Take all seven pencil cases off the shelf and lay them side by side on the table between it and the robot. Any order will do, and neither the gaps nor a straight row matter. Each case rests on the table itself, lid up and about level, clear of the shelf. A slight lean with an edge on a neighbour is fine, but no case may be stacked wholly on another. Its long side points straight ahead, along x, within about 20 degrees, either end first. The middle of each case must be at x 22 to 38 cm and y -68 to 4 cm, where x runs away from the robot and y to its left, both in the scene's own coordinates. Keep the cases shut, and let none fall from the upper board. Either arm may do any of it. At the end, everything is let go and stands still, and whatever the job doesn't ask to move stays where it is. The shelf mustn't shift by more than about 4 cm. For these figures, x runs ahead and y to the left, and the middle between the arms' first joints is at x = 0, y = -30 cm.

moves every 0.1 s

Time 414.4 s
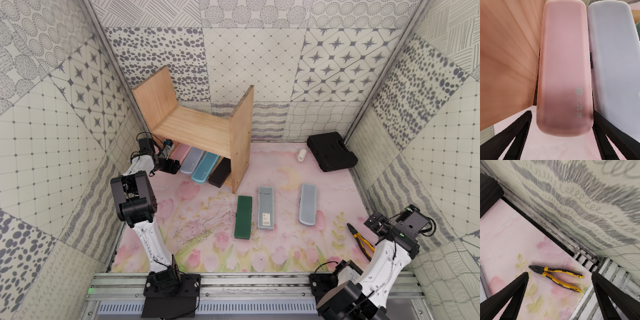C550 R638687322549577541565500424092 L413701410519580557595500468085

hold
hold
L500500500500501500473
L500500500500501500473
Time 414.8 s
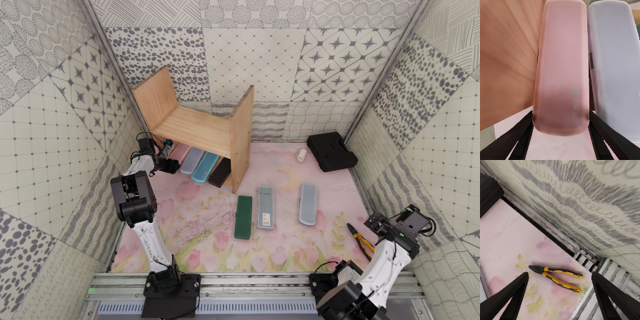C550 R638687322549577541565500424092 L413701410519580557595500468074

L500500500500501500484
L500500500500501500484
L500500500500501500484
L500491493
L501481486499501499490
L499478480
L499475474
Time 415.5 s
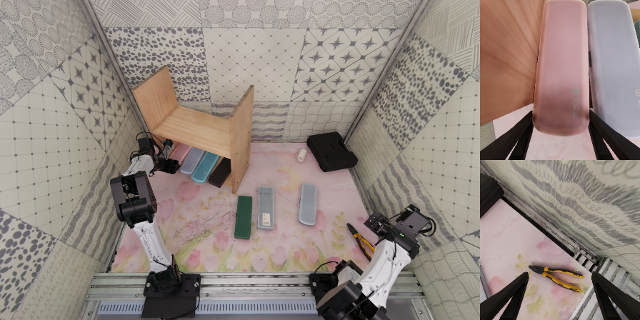C550 R638687322549577541565500424092 L413701409520581556595499468075

L495474470
L494474470502502500490
L495476470504502500490
L497477469505502500490
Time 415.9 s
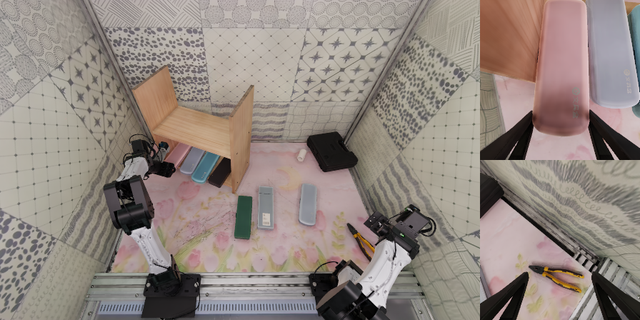C550 R638687322549577541565500424092 L410697400519582554595499469075

L501477462506501500490
L503475457507500500490
L509476441508496500490
L513478429509494499490
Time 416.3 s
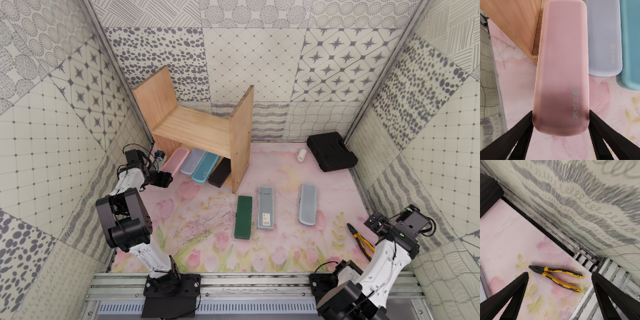C550 R638687322549577541565500424092 L412695383517582554596499472075

L521486417508491499490
L524493415506489498490
L526502417504487498490
L526510417502486498490
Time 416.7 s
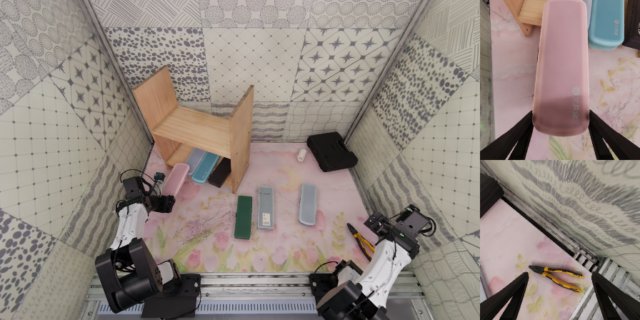C550 R638687322549577541565500424092 L420695354512580559598499481075

L523522423500486499490
L521531429499486500490
L515537454501489500490
L510540475503492501490
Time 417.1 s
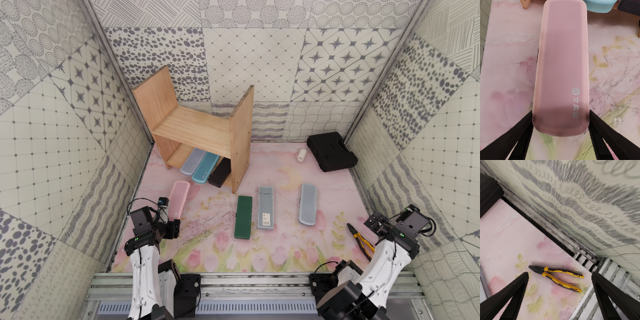C550 R638687322549577541565500424092 L427703333505578562600500492075

L505538498503496501490
L501534513504498501490
L496523517505499502490
L495517514506499502490
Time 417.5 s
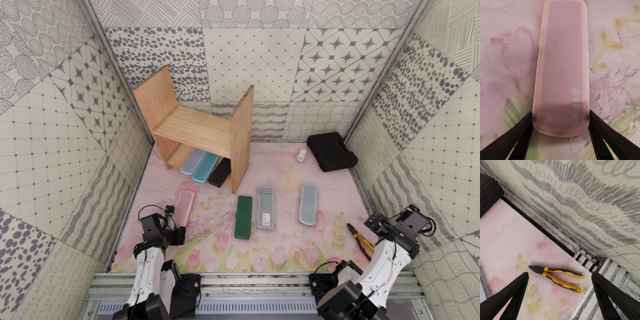C550 R638687322549577541565500424092 L430717332507582557600497492075

L495506511507499502490
L498503505505499502490
L499501503504499501490
L500502501503499501490
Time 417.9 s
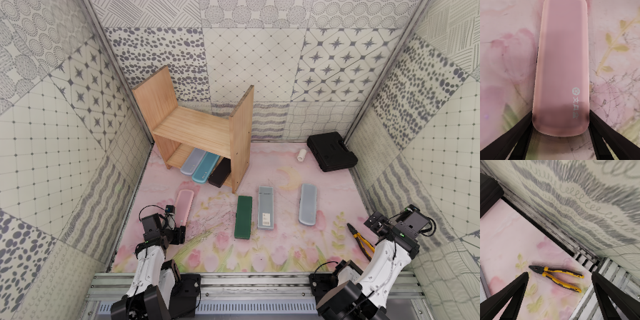C550 R638687322549577541565500424092 L429718334506581559600498492075

L499501501503499501490
L499501501503499501490
hold
L499501501503499501490
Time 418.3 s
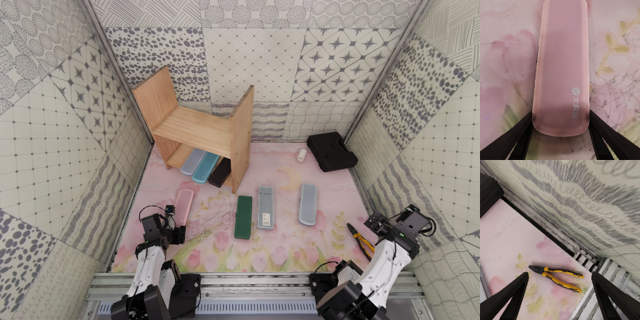C550 R638687322549577541565500424092 L429718334505580560600499492075

hold
hold
L500501499
L500502498
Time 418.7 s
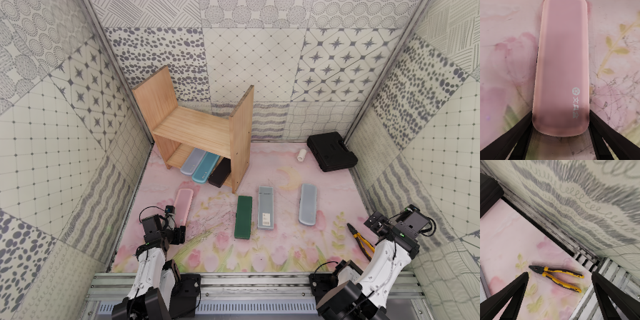C550 R638687322549577541565500424092 L429718334505579561600500493075

L500502498
L500502498
L500502498
L501502498
L501502498
L500502498
L500502498
L500501498
L501502498
L501501499
L501501498
L501501498
L500501498
L500501498
L500501498
L501501499499500499516
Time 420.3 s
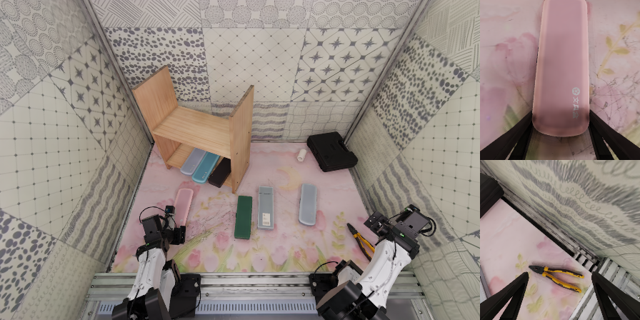C550 R638687322549577541565500424092 L429718334504579562600500493075

L501501499499500499516
L501501499499501500513
L500498503
L499497504
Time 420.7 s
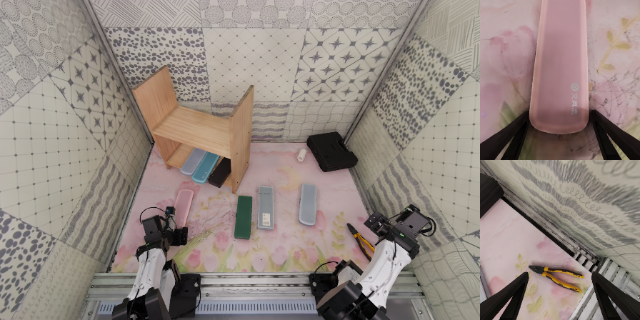C550 R638687322549577541565500424092 L429719333505580560600499493089

L499496505
L501479498500500499500
L503462491497499498500
L507448504499500499500
L512445518501501500500
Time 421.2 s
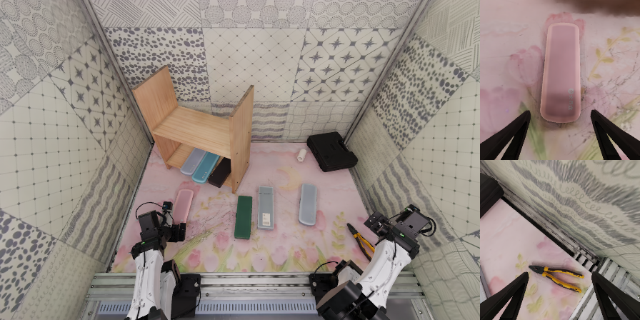C550 R638687322549577541565500424092 L430706335505578563600501491089

L532459539501507499500
L544468556502511499500
L552476565503514499500
L552475572507515499500
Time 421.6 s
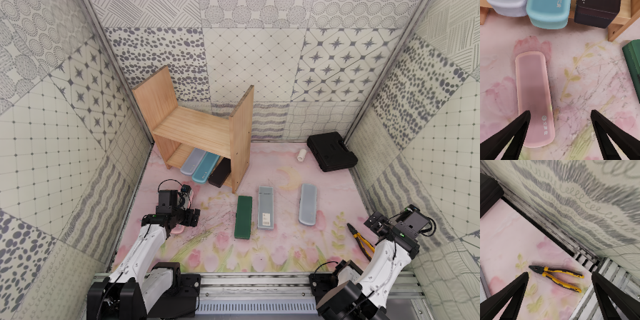C550 R638687322549577541565500424092 L447701349518582554596499471089

L547476568508514499500
L545477563508514499500
L535481550506511499500
L528484538504509499500
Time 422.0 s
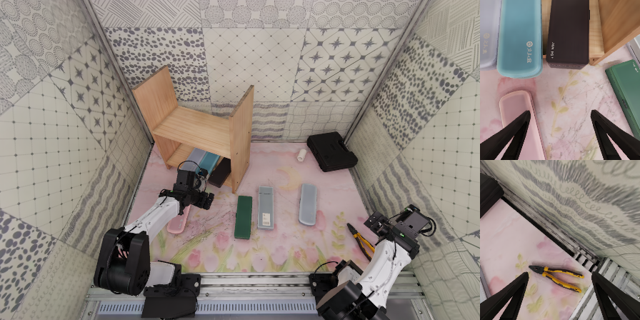C550 R638687322549577541565500424092 L459698366525581553591499458089

L518487524504506499500
L512489515503504499500
L508492508503503498500
L506493507502503498500
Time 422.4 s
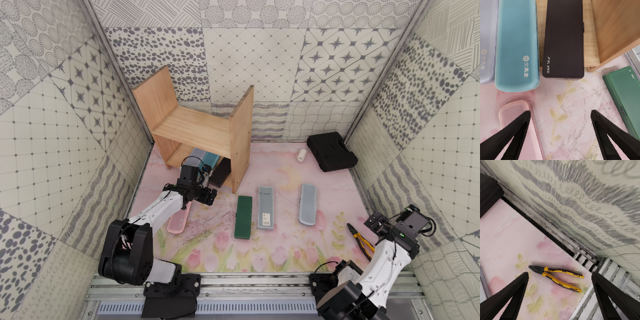C550 R638687322549577541565500424092 L462696369526581553590500456089

L505492507502502498500
L505493506502502499500
L505492506503502499500
L504494505502502499500
